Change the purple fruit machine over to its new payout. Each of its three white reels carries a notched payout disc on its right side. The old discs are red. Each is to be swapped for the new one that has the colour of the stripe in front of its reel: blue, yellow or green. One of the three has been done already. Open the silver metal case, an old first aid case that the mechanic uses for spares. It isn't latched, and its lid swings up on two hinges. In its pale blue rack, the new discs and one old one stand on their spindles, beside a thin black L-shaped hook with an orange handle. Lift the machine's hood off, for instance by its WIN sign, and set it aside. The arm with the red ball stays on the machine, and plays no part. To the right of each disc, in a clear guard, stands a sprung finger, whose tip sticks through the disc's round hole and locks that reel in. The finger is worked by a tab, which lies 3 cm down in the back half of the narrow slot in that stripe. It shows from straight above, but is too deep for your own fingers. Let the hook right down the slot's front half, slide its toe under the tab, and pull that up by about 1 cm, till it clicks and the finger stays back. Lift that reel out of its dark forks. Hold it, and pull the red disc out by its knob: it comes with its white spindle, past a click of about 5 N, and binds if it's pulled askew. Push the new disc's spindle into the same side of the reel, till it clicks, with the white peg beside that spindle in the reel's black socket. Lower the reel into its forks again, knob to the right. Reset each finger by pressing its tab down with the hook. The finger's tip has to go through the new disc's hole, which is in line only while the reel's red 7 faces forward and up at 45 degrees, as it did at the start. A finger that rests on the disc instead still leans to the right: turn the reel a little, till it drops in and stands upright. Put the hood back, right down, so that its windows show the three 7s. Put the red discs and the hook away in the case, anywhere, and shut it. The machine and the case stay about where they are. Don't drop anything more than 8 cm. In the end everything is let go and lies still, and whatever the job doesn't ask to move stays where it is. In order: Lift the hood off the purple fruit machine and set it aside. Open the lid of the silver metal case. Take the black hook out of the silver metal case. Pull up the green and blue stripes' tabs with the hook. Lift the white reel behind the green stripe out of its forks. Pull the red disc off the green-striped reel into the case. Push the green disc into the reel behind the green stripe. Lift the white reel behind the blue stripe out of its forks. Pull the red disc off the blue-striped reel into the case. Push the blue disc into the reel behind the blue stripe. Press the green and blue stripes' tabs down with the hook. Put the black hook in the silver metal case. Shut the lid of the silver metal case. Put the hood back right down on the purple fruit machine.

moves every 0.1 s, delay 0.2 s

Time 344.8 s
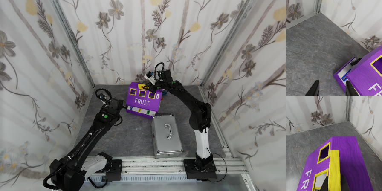C551 R506665399412541525531507595015 L454664360474553581578463550037

R495479502508499504490
R496482501506499504490
R498485501505499503490
R500487500504499502490
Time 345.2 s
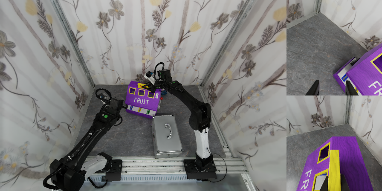C551 R505663399411538527530504595015 L454664360474553581578463550037

R500490499
R501491498
R501492498
R501492498
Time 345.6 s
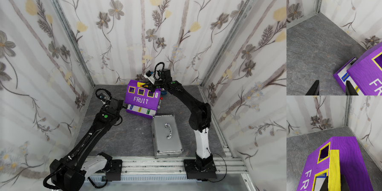C551 R505662400411537527530502595015 L454664360474553581578463550037

R500492498
R501492499
R501493499
R501495499
R501498499
R501498499
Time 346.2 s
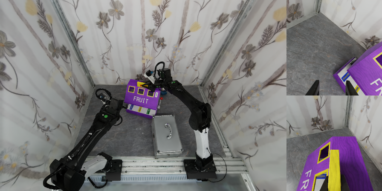C551 R504660400410536527529502596015 L454664360474553581578463550037

hold
hold
hold
hold
R501502500
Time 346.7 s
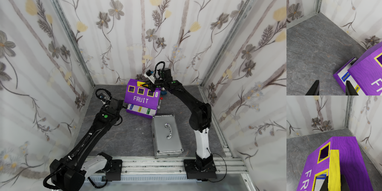C551 R505659400410535527529501596015 L454664360474553581578463550037

R500502500
hold
hold
hold
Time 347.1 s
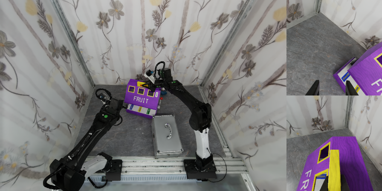C551 R505659399410535527529501596015 L454664360474553581578463550037

R502504501500501500490
R503506500500502501490
R503509500
R502513500
R501512503
R501514503
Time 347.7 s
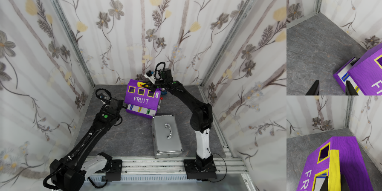C551 R505660398410535527529501596015 L454664360474553581578463550037

R500515503
R500515502
R500516502
R500515503
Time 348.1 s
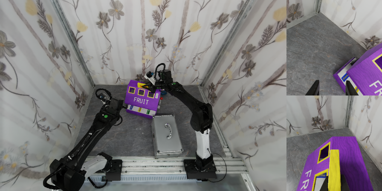C551 R505662398410535527529501596015 L454664360474553581578463550037

R500514503
R500514502
R500516502
R500517502
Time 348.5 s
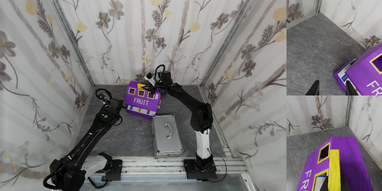C551 R505664399410535527529500596015 L454664360474553581578463550037

R500516502
R500516502
R500516502
R500517501
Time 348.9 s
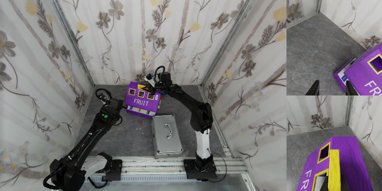C551 R505667399410535527529500596015 L454664360474553581578463550037

R500517501
R500517501
R500518501
R500517502
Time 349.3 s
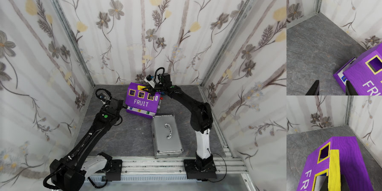C551 R505670399410535527529500596015 L454664360474553581578463550037

R500517502
R500518502
R500520501
R500521501
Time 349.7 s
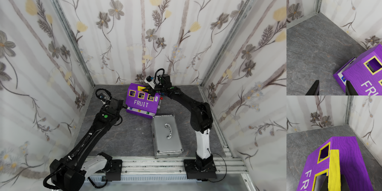C551 R505671399410534528529500596015 L454664360474553581578463550037

R500521501
R500521502
R499521502
R499523502
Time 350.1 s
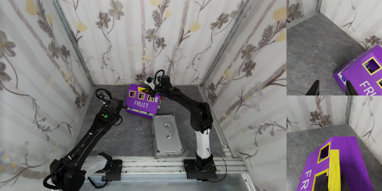C551 R505673399410534528529499596015 L454664360474553581578463550037

R500525502
R500526502
R500528502497502500490
R499529502497501500490
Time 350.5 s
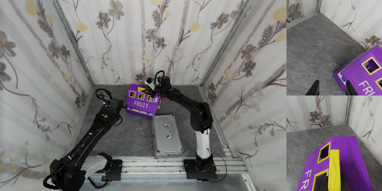C551 R505675399410533528530499596015 L454664360474553581578463550037

R500529502497502499490
R500526503497502499490
R500524503497502499490
R501524503497502499490
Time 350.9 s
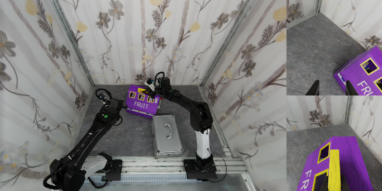C551 R505676398410533529530498595015 L454664360474553581578463550037

R501524503496502499490
R501524503496502499490
R500522503496501499490
R500518503497501499490
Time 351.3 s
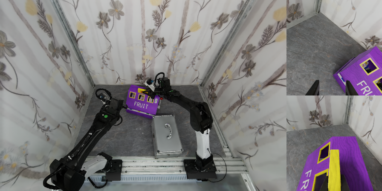C551 R506678398410533529530498595015 L454664360474553581578463550037

R500515503
R500511501
R500505501
hold
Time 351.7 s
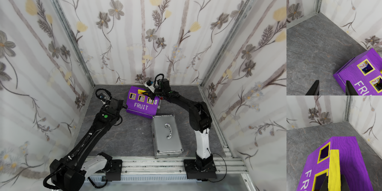C551 R505681399410534529530500595015 L454664360474553581578463550037

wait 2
R499500501
R499501503
R499503503
R499504503
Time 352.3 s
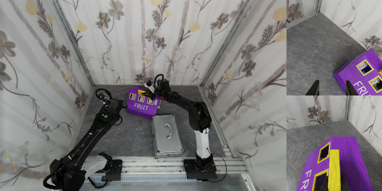C551 R505683399411534529531501595015 L454664360474553581578463550037

R499503502
R499504501
R499505501
R500508500
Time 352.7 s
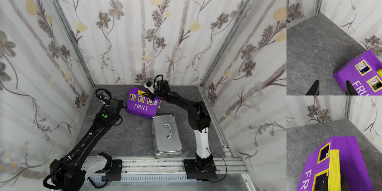C551 R505684400411535529531501595015 L454664360474553581578463550037

R500508500
R500506499
R500504500
R500503500
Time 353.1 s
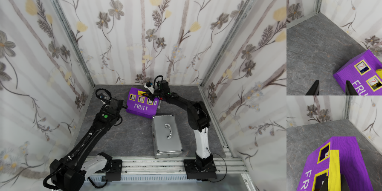C551 R505686400411534529531501595015 L454664360474553581578463550037

R500503499
R499503499
R500503499
R500503500
R500503500
R500503500
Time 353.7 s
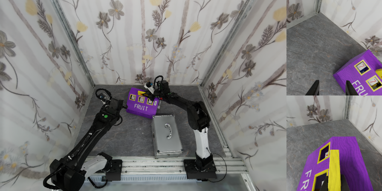C551 R505686400410534529531500595015 L454664360474553581578463550037

R500502500
R500502500
R500502499
R500502499
R500502500
R500502500
R500502500
hold
hold
R500502500
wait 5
R501502500499501499530
R500501500499501499530
R501501500499501499521
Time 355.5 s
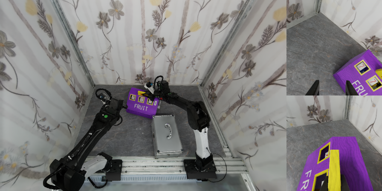C551 R505686400410534529530500595022 L454664360474553581578463550037

hold
hold
hold
R504490498499500500505
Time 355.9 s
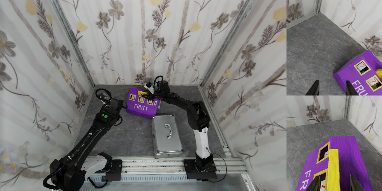C551 R505686400410534529531500595044 L454664360474553581578463550037

R508480496499500500505
R513467493500499500508
R515454490501499501505
R523439479504499502506
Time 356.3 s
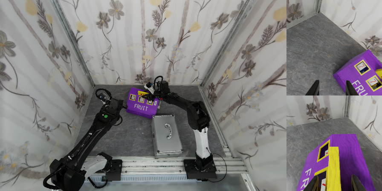C551 R506688399411536528531503595049 L454664360474553581578463550037

R528431468505498503500
R528438460505497503500
R524456461503497502500
R518474467500497501500
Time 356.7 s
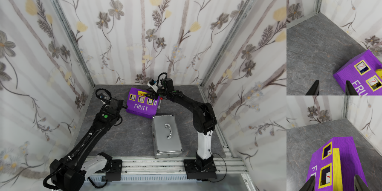C551 R512675395412536530533502594056 L454664360474553581578463550037

R515487473498497500500
R513489477
R510488482
R509484483
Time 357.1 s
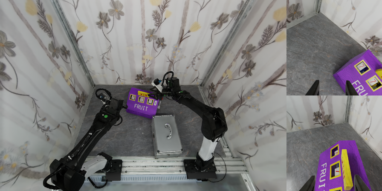C551 R518668387411536530532501595056 L454664360474553581578463550037

R508483483502498502500
R508484483502498502500
R508483483502498502500
R508481484502498502500
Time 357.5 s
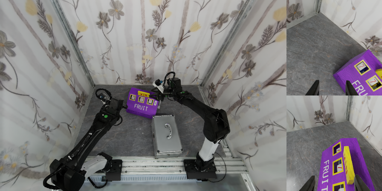C551 R520667385411536530532502595056 L454664360474553581578463550037

R508482484502498502500
R507484485501498501500
R506487487501497501500
R505489489501497501500
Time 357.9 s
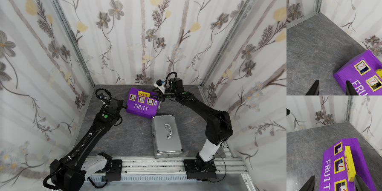C551 R521665383411535530533501594056 L454664360474553581578463550037

R504489490501498502500
R503488490502498502500
R503488490502498502500
R502488492502498502500
